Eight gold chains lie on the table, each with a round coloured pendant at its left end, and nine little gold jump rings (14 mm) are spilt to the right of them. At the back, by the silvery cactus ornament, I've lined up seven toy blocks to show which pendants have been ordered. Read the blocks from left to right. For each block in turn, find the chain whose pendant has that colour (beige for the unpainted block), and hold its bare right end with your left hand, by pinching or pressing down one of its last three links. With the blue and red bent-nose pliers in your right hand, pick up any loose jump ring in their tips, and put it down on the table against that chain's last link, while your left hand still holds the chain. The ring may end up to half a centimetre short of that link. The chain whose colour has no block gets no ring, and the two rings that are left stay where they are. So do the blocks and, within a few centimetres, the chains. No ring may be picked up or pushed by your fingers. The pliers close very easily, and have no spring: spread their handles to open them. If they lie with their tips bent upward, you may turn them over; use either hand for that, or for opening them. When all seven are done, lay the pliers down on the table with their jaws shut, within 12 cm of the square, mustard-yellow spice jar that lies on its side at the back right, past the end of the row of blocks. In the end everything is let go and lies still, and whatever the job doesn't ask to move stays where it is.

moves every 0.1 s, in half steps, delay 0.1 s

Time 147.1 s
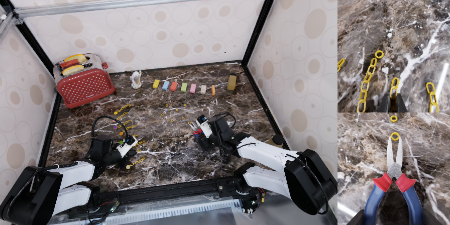C556 R536709355467580550583500555064 L457714340562564546559500420009

R491484511507500505490
R490484513507500505490
R490486513507500505490
R492486513507500505490
R493486511505500505490
R493490509
R493492505
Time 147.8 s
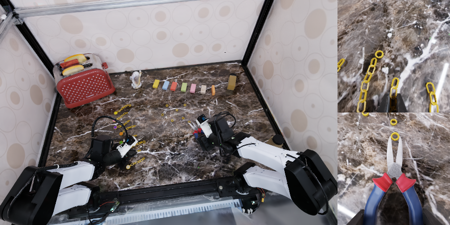C556 R536708356466579551583500555064 L457714340562564546559500420009

R495494505
R498496504
R498496502
hold
hold
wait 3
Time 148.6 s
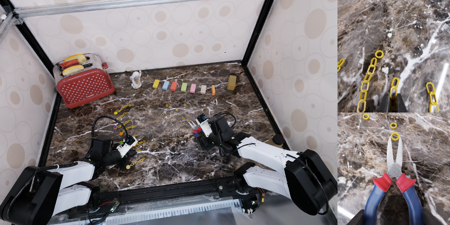C556 R535707356465578552583500555064 L457714340562564546559500420009

hold
hold
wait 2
R478494495500492500490
R455488493502482500490 L500498502
R429482485502474500490
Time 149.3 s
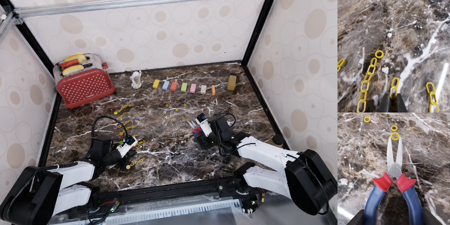C556 R534706356464577552582500557064 L457714340562564546559500420009

R418482480502470500490
R420484480502472500490
R422488477502472500490
R423492473502472500490
R425494471502474500490
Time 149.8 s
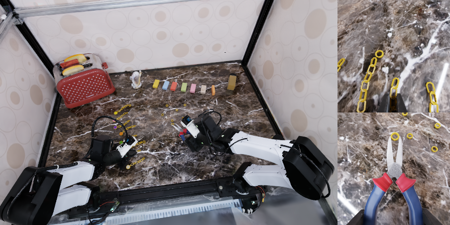C556 R518703352454577543569500573064 L457714340562564546560500420009

R423498467500474498490
R422500462500474498490
R426504463500474498490
R431510457500476498490
R433514454498476496490
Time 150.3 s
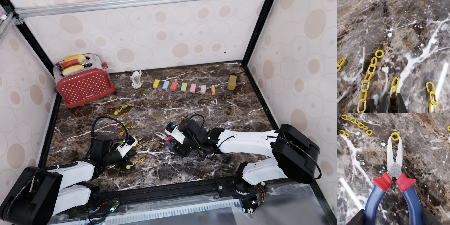C556 R502703344447579532553500585064 L457714340562564546560500420009

R437516452498476496490
R455510468500484498490
R465510474500488498490
R471510474500488498490
R469512472500488498490
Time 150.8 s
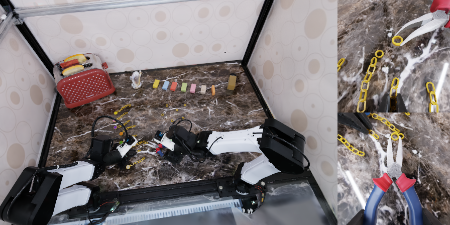C556 R492705336446580524541500591064 L457714340562564546560500420009

R475512475500490498490
R484516486500494496490
R489520495499496494490
R494524499499498494490
R496526500499500494490
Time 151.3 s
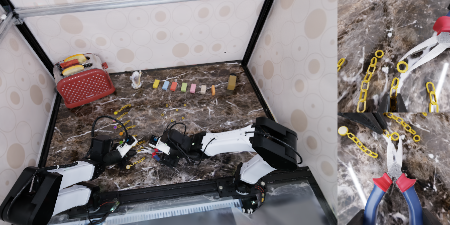C556 R489707333446582521537501593064 L457714340562564546560500420009

R498526498499500494490
R498524498499500494490
R498518498
R498510500
R498508500
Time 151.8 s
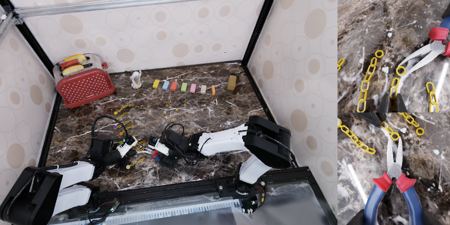C556 R489710333449584520537501593064 L457714340562564546560500420009

R498508498
R498508498
R498508498
R500508498
R500504498
R500502500
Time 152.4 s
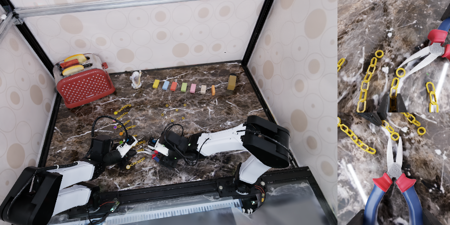C556 R488711332449584520537500593064 L457714340562564546560500420009

hold
hold
hold
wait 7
R502502500500498498514
R502502500500500498513
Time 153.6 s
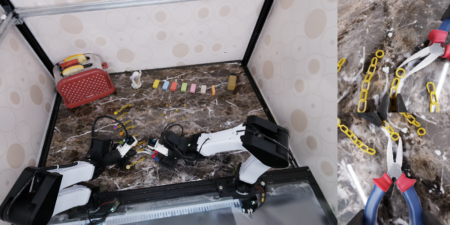C556 R488711333449584520537500593064 L457714340561564546560500420009

R502502498500500498512
R504504498
R506506497
R506506497
R502480498502498504500
R496452502505498513500
R494448501504500515490
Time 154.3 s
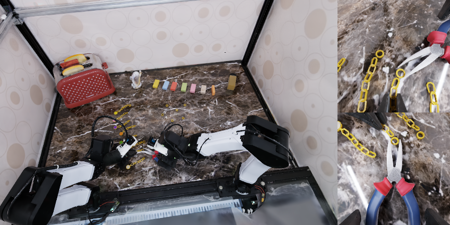C556 R487709333448583521537500593076 L457714340561564546560500420009

R494450501504500515490
R498470500503500508460
R500482500502498504460
R504502498500498500460
R506516497497500494479
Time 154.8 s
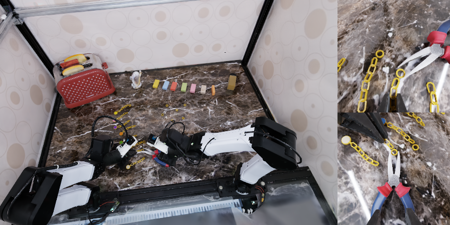C556 R486704333443579522537500593025 L457714340561564546560500420009

R511536495495500487490
R517558494492500481500
R517556494492500483500
R515542494494500485500
R511524495497500492509
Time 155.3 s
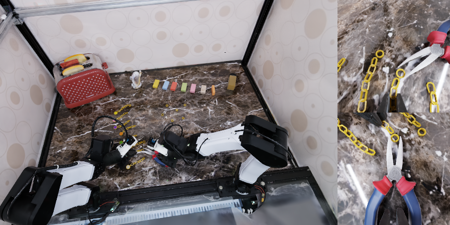C556 R488712333450584520537500593009 L457714340561564546560500420009

R508516497497498494509
R506510497498500496516
R506506497498500498511
R504500498498500500515
R504496498500500500509
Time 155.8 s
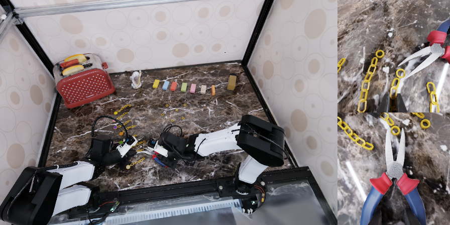C556 R488714332452585519537500593030 L457714341561564546560500420009

R502494498500498502505
R502492498
R496464503503498510493
R489436507506498519493
R490428515510494521500
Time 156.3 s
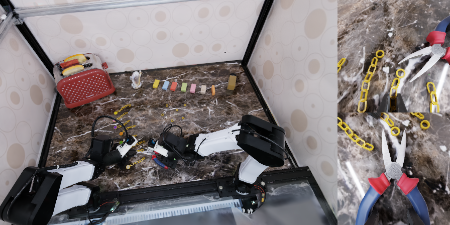C556 R488712333451585520537500593033 L457714341561564546560500420009

R495434522510490519500
R505460529507486509511
R510478533505482505511
R513492530504480500507
R513502522502476496500
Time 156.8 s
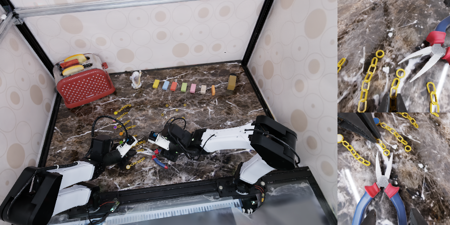C556 R488704338443579522533497594041 L457714341561564546560500420009

R511518509497480494500
R508530499493484489500
R511540491491488489500
R511530489493492491500
R511524493493494493500
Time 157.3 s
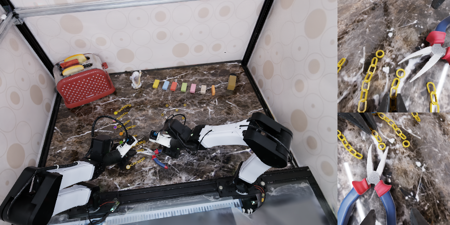C556 R489708341446582518525496597042 L457714341561564546560500420009

R511522493493496493500
R511526493493496493500
R511524495493496493500
R511518495493498495500
R511516495493498495500
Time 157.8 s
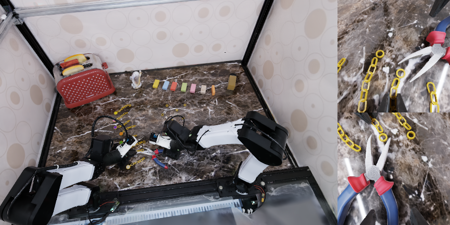C556 R490711340448584515524497597042 L457714341561564546560500420009

R511516495493498495500
R509514495492498497500
R508512497494498497500
R506506497
R506506497
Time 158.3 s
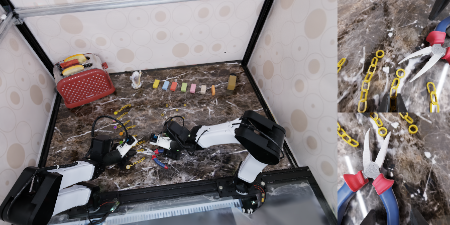C556 R491713340450585514524498597042 L457714341561564546560500420009

R506506497
R506506497
R506506497
R507506495
R505504495
R504504497
R504504498
